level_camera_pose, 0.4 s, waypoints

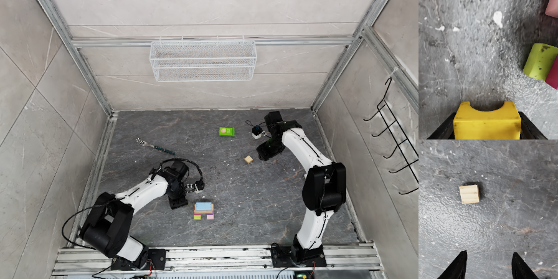R 253 862 487, -8 99 12, 84 0 54, 48. L -120 938 313, 16 99 3, 27 -1 -96, 58. Camera 964, 0 83 55, 100 0 0
R563715372492599512584500554048 L470734328516599503527499404058

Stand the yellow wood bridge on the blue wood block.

R563715372492599513584500554049 L473710327512599511567500426036
